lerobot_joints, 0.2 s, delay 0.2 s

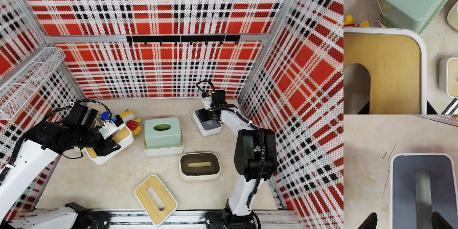R joints 3 111 83 -27 -8 -13, 499 -256 128, 58 17 -80, 30 -95 1, 63. L joints -20 70 75 -67 13 25, 252 170 249, 35 -36 -86, -75 -66 -3, 46. Camera -53 -65 795, 64 0 -77, -1 -100 -1
{"right_j1.pos": 3.1, "right_j2.pos": 110.7, "right_j3.pos": 83.5, "right_j4.pos": -27.4, "right_j5.pos": -8.5, "right_j6.pos": -12.7, "right_grip.pos": 66, "left_j1.pos": -20.3, "left_j2.pos": 70.2, "left_j3.pos": 74.8, "left_j4.pos": -66.7, "left_j5.pos": 12.7, "left_j6.pos": 25.1, "left_grip.pos": 49}

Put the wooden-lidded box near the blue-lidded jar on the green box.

{"right_j1.pos": 3.1, "right_j2.pos": 110.7, "right_j3.pos": 83.5, "right_j4.pos": -27.4, "right_j5.pos": -8.5, "right_j6.pos": -12.7, "right_grip.pos": 67, "left_j1.pos": -29.1, "left_j2.pos": 85.8, "left_j3.pos": 98.8, "left_j4.pos": -76.9, "left_j5.pos": 16.5, "left_j6.pos": 31.1, "left_grip.pos": 1}
